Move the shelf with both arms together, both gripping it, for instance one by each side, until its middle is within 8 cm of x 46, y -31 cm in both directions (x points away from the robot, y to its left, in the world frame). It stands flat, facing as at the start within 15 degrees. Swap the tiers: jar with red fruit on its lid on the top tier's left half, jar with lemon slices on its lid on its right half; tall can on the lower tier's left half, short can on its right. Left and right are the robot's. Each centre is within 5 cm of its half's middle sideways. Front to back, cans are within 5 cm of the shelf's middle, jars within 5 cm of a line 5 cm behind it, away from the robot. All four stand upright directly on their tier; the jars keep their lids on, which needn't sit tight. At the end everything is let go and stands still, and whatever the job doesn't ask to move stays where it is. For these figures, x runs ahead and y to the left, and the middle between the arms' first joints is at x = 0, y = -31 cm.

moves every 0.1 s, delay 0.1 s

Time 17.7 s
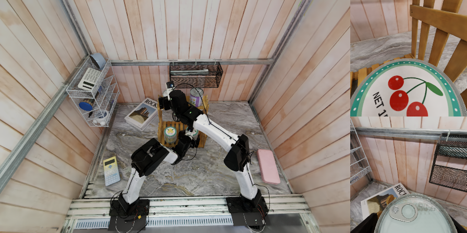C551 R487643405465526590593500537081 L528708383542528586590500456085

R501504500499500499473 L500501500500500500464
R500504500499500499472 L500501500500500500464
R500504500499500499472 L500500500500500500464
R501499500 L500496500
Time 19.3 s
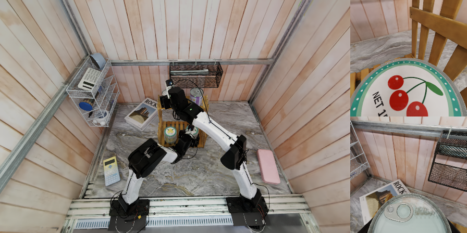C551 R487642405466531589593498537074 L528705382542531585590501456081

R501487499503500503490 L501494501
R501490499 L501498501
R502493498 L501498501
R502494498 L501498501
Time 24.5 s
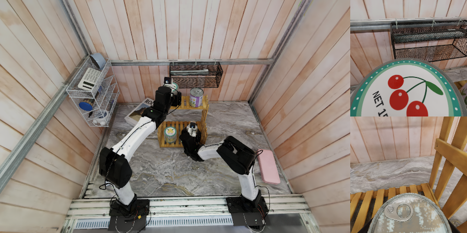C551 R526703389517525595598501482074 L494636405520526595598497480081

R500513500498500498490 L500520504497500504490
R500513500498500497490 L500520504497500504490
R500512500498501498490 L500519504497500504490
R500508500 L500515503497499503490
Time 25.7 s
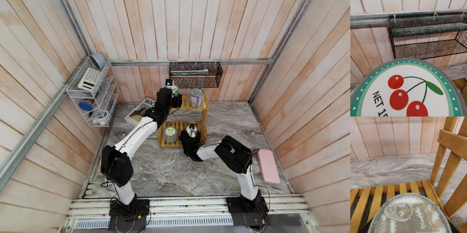C551 R525707389518527595598499482074 L495641406519528594598500480081

hold
hold
hold
R500501500 L500502499
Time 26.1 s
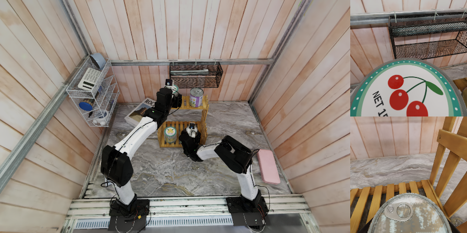C551 R526707389518527595598499482074 L495641407519528594598500481081

R500504500 L500505499
R500506500 L500507499
R500508500 L500506499
R500509500 L500503499
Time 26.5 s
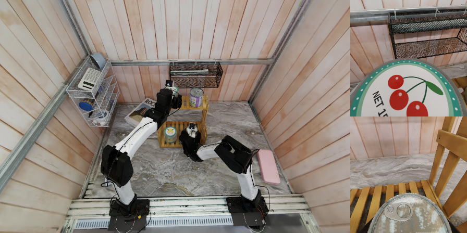C551 R526707389518527595598499481074 L495642407518529594598501481081

R500509500 L500504499
R500506500500499500516 L500504498499501500514
R499505500501499500516 L500505498499501500508
R499504500501499500514 L500505498499501500507
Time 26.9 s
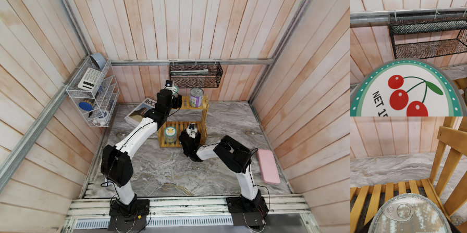C551 R526708389518527595598499481081 L495643407518528594598500481085

R500506499 L500503498
R501508498 L500500498
R501508498498499498500 L500499498
R501506494498499498500 L499497494
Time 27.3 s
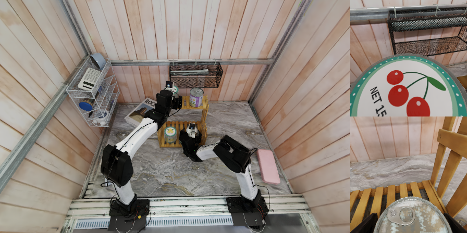C551 R525707389518525595598501481088 L495644407518529594598501481088

R500504490 L499495491
R498500482 L498491482
R495494476 L497487475
R488487461500498500500 L498483462
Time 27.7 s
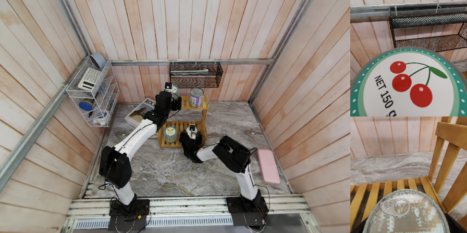C551 R526710387518527595598498481088 L493645404518530594598501481088

R484478450 L500481451
R478472443501495503500 L511483443
R474472441501493503500 L518487442
R470481450501489502500 L533496454498497501500
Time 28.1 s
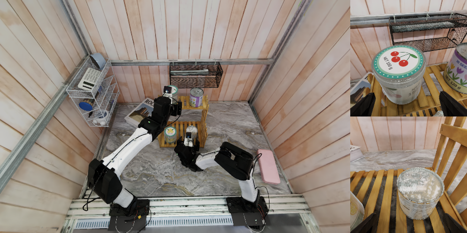C551 R518707371512527596599497488088 L495637389521526594598500478088

R467489459500485501500 L543505466496495502500
R464496476500479500500 L551512484496497502500
R460496488500472501500 L555511498496500502500
R462494502500468503500 L543511512497505502500
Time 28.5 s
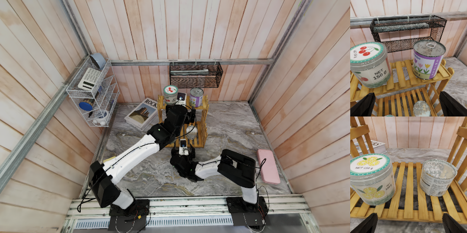C551 R508705359496527596600497505088 L512635377524526594597500475088

R465495509500465503500 L531510518498510501500
R475495512501470502500 L517507517499511501500
R480495510501475502500 L512502515500512500500
R481495502501482502500 L511497509501509499500
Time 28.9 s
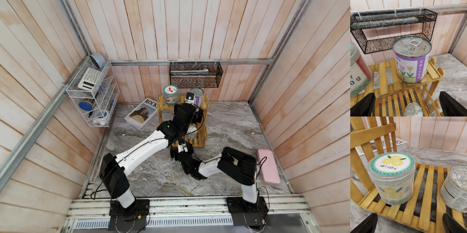C551 R502706362472528592595498530088 L520640381530529591595501469088

R483496497500487502500 L512497505501507499500
R487498494500491502500 L511498502500505500500
R492499496500494501500 L509498503500503500500
R494499496500495501500 L508499503
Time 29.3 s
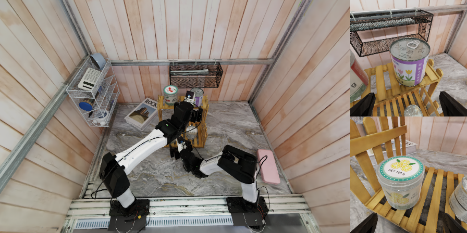C551 R499705363463527589592498539088 L521639382535528589593500464088

R495500497500496501500 L507500503
R496500497 L505502502
R498499499 L503502501
hold
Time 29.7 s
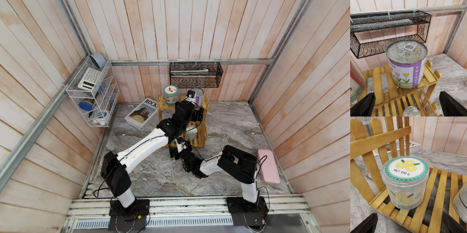C551 R498705362460527588591499542088 L522639383536528589593500463088

hold
hold
hold
hold
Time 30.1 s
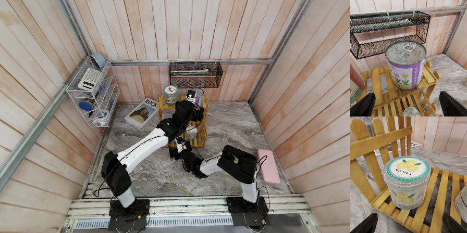C551 R498705362459527587590499543088 L523639383536528589593500462088

hold
R496502504 L502503505
R492504509 L503506511
R485507520 L507509523
R477505529 L509511532
R477500534 L511506535
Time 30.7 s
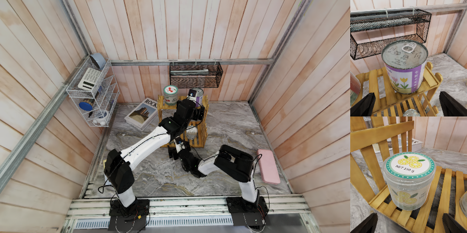C551 R495708365459527587590499543088 L524641387536529589593500463088

R481498534 L512501533
R485498527 L511496526
R487499523 L508495521
R489502518 L505498516
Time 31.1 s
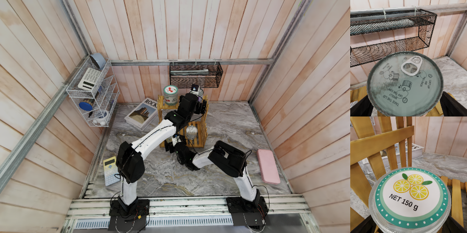C551 R490707375459525588591501542088 L529642398536528589593500463088

R490503515498499498500 L504502514
R492503512498499498500 L503504511
R493502510 L503505509
R495501507 L501505506
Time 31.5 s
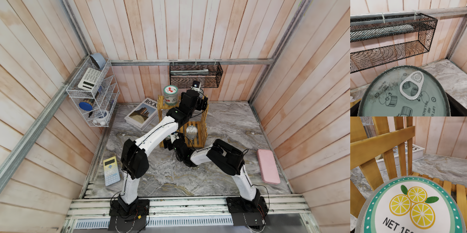C551 R488707379459525588591500542088 L530641402536527589593499463088

R496501505 L499504503
R497501504 L498504502
R497500504 L498504502
R497500504 L498503502
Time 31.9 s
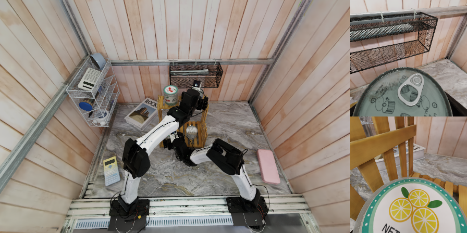C551 R487708380459526587590500543088 L531641403536528589593500462088

R497499504 L498503501
R498500503500500499460 L499503501500500501460
R499501501500500499460 L500502501500500501460
R500501500500500499463 L500502500500500501473
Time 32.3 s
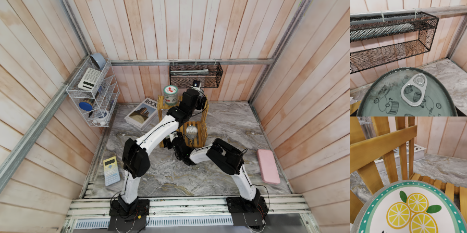C551 R487707381458526587590500543083 L531641403536528589593500463073

R500501500500500499463 L500502500500500500472
R500501500500500499462 L500502500500500500472
R500496500 L500498500
R500492500 L500493500
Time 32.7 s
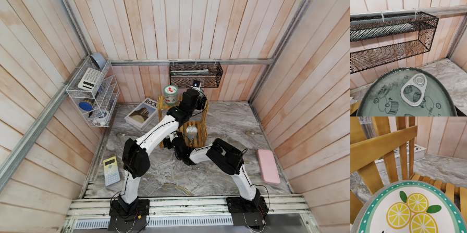C551 R486707381458527587590499543083 L531641403536528589593500462073

R500485500 L500486500
R501478499 L500479500
R501478499 L499479499
R501479499 L498480499
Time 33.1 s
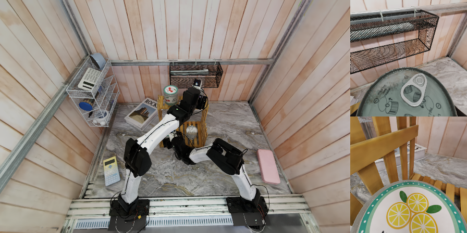C551 R486707381459528587590498543083 L531640404536530588593501462073

R501479499 L498484498
R500479499501500503490 L499486499502500498490
R500479499502500503490 L499484499503500497490
R500479500502500503490 L499483500503500497490
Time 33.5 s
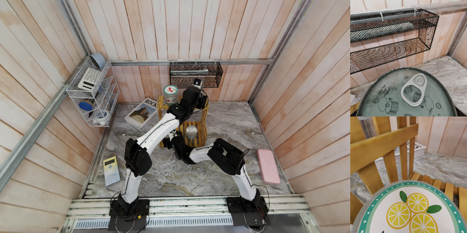C551 R487707381459530586590497543083 L531640403535532588593502462073

R500480500502500504490 L499484500503500497490
R499481501503501505490 L499486500503500497490
R499486500502500504490 L500491499
R499493500501500503490 L500495499
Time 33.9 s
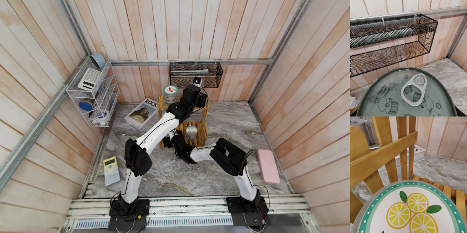C551 R487703381459529586590498543083 L531637404536530588593501462073

R500497501 L500495499
L500495499
L500496499
L500496499
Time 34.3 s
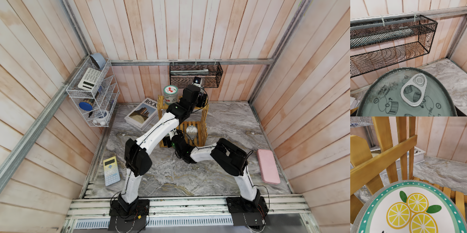C551 R487702381459528587590498543083 L531637404536530588593501462073

L499498499
L499498499
L499499499
R501502499
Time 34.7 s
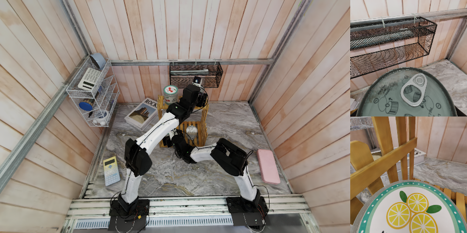C551 R486702381458527587590500543083 L531636404536529589593500462073

R501502499
R501502500
L499498499
L499498499
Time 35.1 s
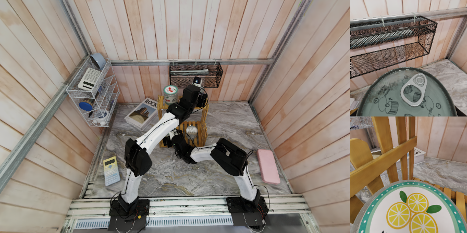C551 R487702381458528587590500543083 L531637404536529589592501462073

L499497499
L499498499
L499498499
hold
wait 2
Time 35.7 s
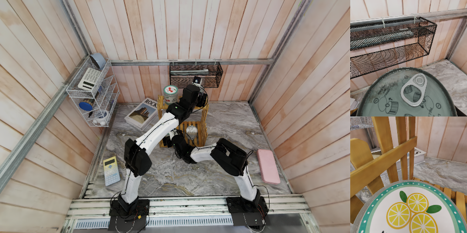C551 R487702381458528587590500543083 L531636404536529589592500462073

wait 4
R500494498 L499498495
R500489497 L497495490
R502473494 L491486475
R504459490 L486477463
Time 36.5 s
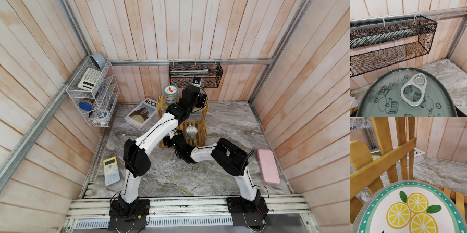C551 R487701381458528587590500543083 L530637402536530588592501462073

R510448485500501499490 L473468451
R516445480 L465464443
R525459474499502497490 L450471447500497500490
R532475471497503496490 L440480456499496501490
